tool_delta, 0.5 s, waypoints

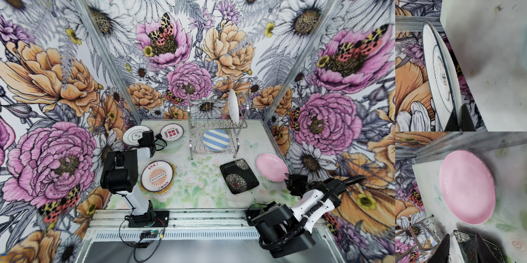R 487 664 237, 5 71 70, -7 70 -71, 31. L -383 706 504, -59 52 62, 34 86 -39, 5. Camera 796, 0 76 65, 100 0 0

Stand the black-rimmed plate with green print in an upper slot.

R500500500500500500500 L567434339488534478495
